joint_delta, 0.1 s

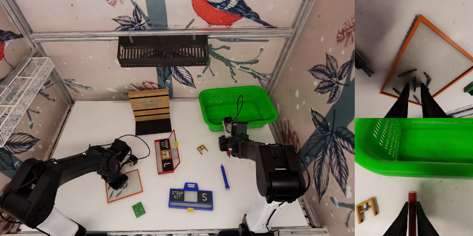R joints 0 101 47 5 -6 -5, 422 -287 41, 64 11 -76, 14 -99 -2, 13. L joints -26 93 48 -45 0 15, 224 197 19, -1 0 -100, -66 -76 0, 22. Camera -116 -58 876, 63 0 -77, -2 -100 -1

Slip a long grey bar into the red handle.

R500500500500500500487 L500500495507500504498
